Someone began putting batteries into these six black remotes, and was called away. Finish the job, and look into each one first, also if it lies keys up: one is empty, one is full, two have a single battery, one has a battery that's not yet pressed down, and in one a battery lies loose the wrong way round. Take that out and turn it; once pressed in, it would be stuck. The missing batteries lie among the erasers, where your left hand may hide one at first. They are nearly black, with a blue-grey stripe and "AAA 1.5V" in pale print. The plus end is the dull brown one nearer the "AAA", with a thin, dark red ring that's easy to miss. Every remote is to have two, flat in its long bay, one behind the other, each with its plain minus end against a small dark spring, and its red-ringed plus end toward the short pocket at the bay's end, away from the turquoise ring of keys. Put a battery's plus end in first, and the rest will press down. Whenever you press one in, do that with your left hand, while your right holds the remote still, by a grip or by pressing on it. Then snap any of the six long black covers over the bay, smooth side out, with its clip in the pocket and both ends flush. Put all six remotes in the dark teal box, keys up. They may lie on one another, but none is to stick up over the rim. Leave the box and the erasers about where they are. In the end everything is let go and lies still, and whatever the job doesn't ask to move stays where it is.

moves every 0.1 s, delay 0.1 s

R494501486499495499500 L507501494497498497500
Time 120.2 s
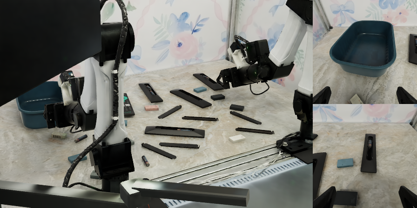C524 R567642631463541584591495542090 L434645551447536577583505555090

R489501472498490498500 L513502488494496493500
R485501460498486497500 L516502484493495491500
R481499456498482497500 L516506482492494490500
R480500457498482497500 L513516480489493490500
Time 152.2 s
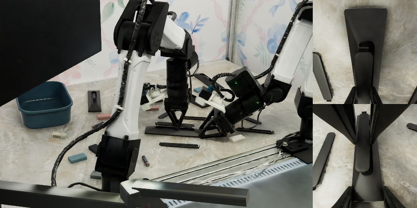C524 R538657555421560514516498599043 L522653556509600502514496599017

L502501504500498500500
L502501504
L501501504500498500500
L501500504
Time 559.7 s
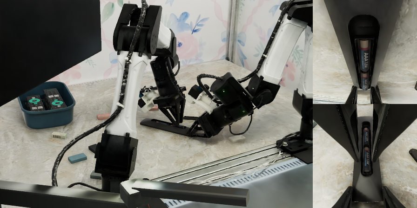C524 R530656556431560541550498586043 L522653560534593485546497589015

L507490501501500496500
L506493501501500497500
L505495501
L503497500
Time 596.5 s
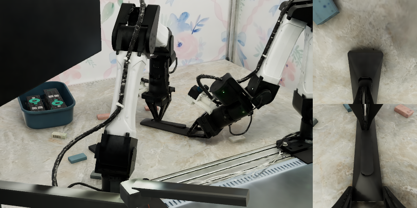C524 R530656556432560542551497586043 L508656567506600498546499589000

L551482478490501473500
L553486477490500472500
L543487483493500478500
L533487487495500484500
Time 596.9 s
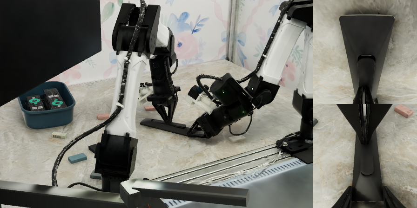C524 R530656556432560542551497586043 L516654563522597490546498589000

L523494490495499489500
L518500490495499492500
L516504490494499494500
L515508489493499494500
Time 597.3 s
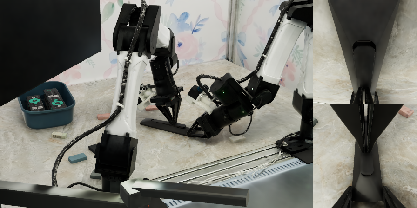C524 R530656556432560542551497586043 L518654562527595488546498589000

L511520488492500497500
L507533486492500499500
L503545484491500502500
L499553481491501504500
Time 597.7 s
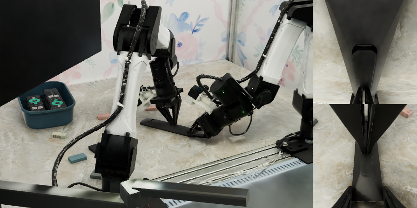C524 R530656556432560542551497586043 L519655562528595487546499589000

L499551481491501504500
L500550481491501504500
L504535484492500501500
L508522487493500499500
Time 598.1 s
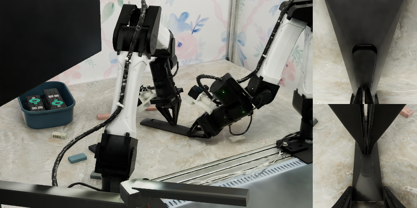C524 R530656556432560542551497586043 L519655562528595487546498589000

L512510488494500496500
L516500489495500494500
L516502490495500494500
L515503490495500495500
L515503490495500495500
L515503490495500495500
L515503490495500495500
L515503490495500495500
L515503490495500495500
L515503490495500495500
L515503490495500495500
L515503490495500495500
L515503490495500495500
L515503490495500495500
L515503490495500495500
L507491495498500497500
L500479499500500500500
L497469500503499499500
L495459500506499497500
L497456500514498493500
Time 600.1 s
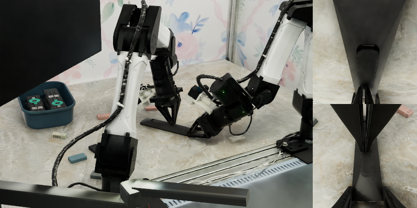C524 R530656556432560542551497586043 L517654562526596486546501589000

L497452502522497490500
R496489500498500505490 L498453503527496488514
R492477500496501509490 L501457510531496487506
R490470500491502515490 L503461514532496487515
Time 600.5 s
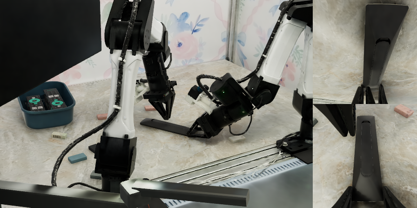C524 R530656556432560542551497586043 L513648558528596499543488590005

R487465500486504521490 L503462515533496486509
R486466501482506525490 L503459516534496486523
R486468502481506526490 L503457517535496485515
R484465501480506527490 L503455518536497485523
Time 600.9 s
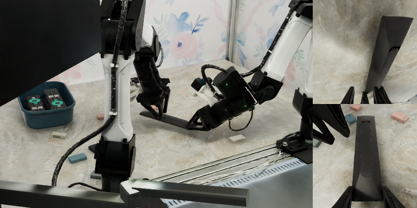C524 R530651557427557539554513583043 L509645556532592522537466586027

R481460501479506529490 L504455517536497484516
R479456500478506531490 L504454516536498484523
R480455501478506531490 L504453515537498484515
R481456501478506531490 L503451515538499485523
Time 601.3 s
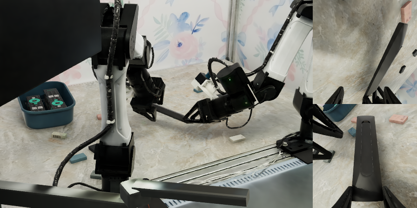C524 R528646558421550535556537574043 L506643555536581545529444577057

R481455502478506530490 L503449515539499485516
R481456502478507530490 L502446515539500486516
R481457503478507529490 L502444514540500486508
R481458503478507529490 L502442513540501486500
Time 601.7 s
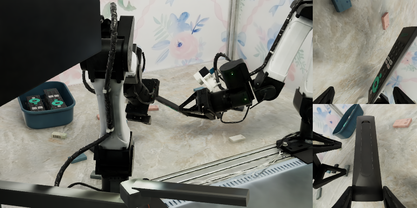C524 R525640559415541532552562559043 L502641555538565566520425563081

R480458505478507528490 L502441512541501487500
R479455505478507529490 L502439512540502488500
R478452506479507530490 L502438511540502489500
R478450506479508531490 L503436512539503490500
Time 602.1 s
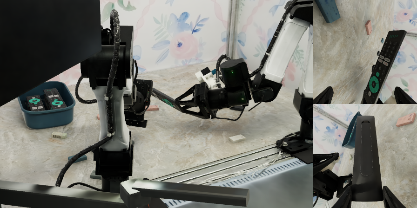C524 R522636561411533532545580540043 L499639556537545581511411545083

R479450507479509531490 L504437511538503491500
R480450508479510530490 L505440511536504492500
R481450508479510530490 L506440510535504492500
R482452507479509530490 L510439518533504494500
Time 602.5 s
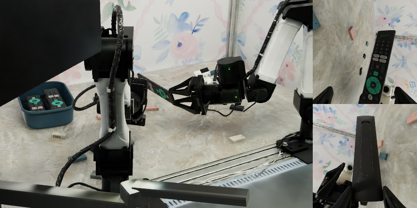C524 R517630563409523535531593519043 L497635559536527589504404527083

R482454507480509529490 L513439525530505495500
R487461503486506523490 L513441520526505496500
R492467502491504518490 L513442514524505497500
R497472501496502514490 L512447504521506498500
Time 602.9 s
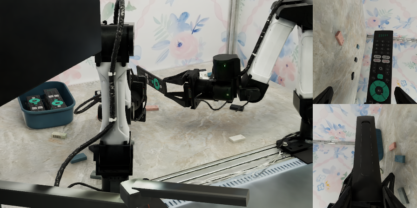C524 R512624565410515540516599500043 L496632565535515592500401516083

R498476500498501512490 L512455501517506498500
R498477499500500511490 L512460500515506499500
R497477498500500510490 L515461508515506499500
R498480498500500509490 L516463514514505499500
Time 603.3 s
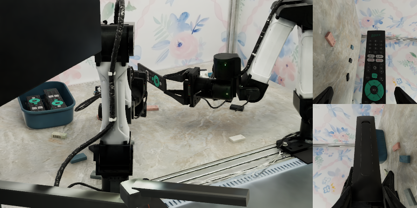C524 R512623565410512542512599497043 L497629566535509593500401510083

R498484498500499507490 L515470517511504499500
R499489500501500505490 L510483512507503499500
R499494500 L507489509504502499500
R499498500 L506489508504501500500
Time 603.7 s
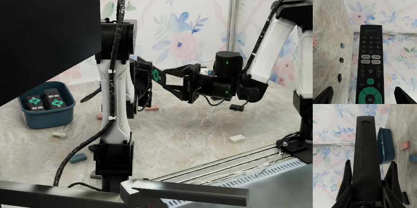C524 R512618565409506541505600496043 L501623571539503592500400503083

L507487509505501500500
R500503500 L507489509504502500500
R500503500 L505492507503501500500
R500502500 L505491507504501500500
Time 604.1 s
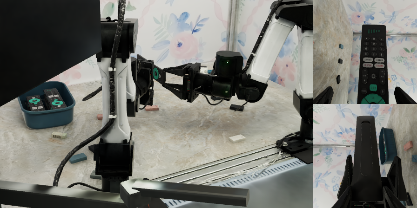C524 R512618565409505542503600497043 L502622574539502592499400502083

R500502500 L506491507504501500500
R500502500 L506492505503502500500
R500502500 L505490503504502500500
R500502500 L504489501504502500500
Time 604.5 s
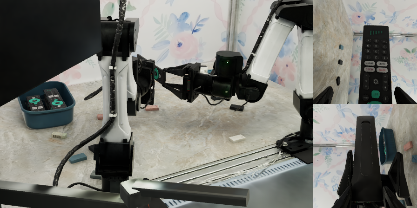C524 R512618565409504542504600497043 L502623576538502592499400503083

R500502500 L504490501504502500500
R500502500 L503490500504502500500
R500502500 L503490500504502500500
L503491500503501500500
L503492500503501500500
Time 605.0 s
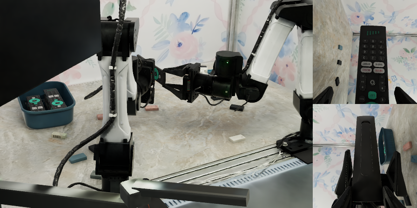C524 R512618565409505542504600497043 L502622576538501592499400502083

L502494500
L501495499
L501497499
hold
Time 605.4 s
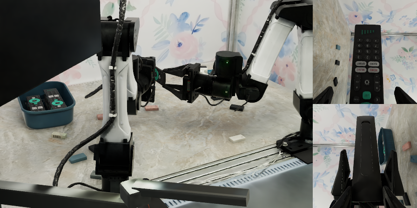C524 R512618565409505542505600497043 L503621576539500592499400500083

hold
hold
hold
L500500499500500500460
L500500499500500500460
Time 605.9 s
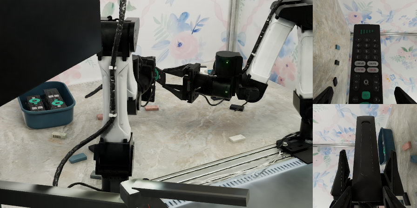C524 R512618565409505542505600497043 L503621576539499592499400500075

L500499499500500500464
L500501500500500500485
L500501500500500500486
L500501500500500500487
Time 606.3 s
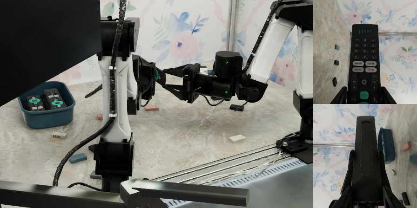C524 R512619565409506542505600497043 L503620576539499592499400499044

L500501500500500500487
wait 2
R500499500499499500523
R500499500499499500523
R500500500500500500516
R501501499
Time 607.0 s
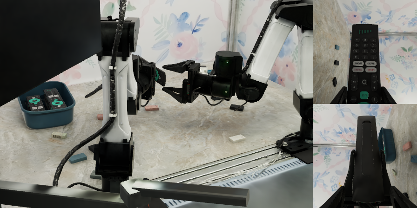C524 R512618565409505542505600497064 L503620576539499592499400499044

hold
R501502501
R515503494 L489501495498500503490
R528503488 L478502490497500507490
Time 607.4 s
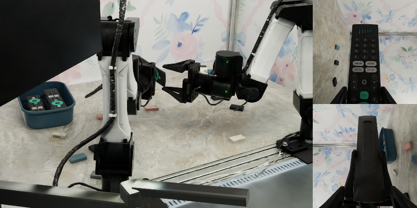C524 R512618565409505542504600497064 L503620576539499592499400499044

R527504489 L480501490497500506490
R530504489 L474499493497500510490
R533505489 L474502496495501514490
R534507488 L474504497493501514490
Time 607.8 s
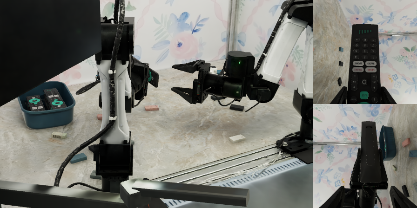C524 R521617559408504540504600497064 L496621573539505592507400503044

R524498495499502501525 L468501501493501517490
R514492502499503502525 L465501502492502520490
R508499504499502500513 L458502503491502523490
R505506503 L456504502489502525490
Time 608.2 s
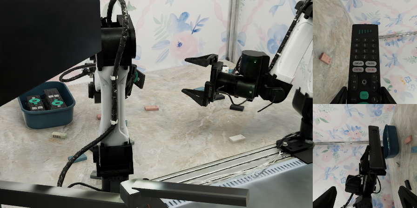C524 R527612558408499540498600496089 L485621574536516592522403508044

R503514501500501495500 L472505499491503518490
R503515501500501495500 L472507498490503518490
R503515501500501495500 L469507497489503520490
R503515501500501495500 L471502499492502516490
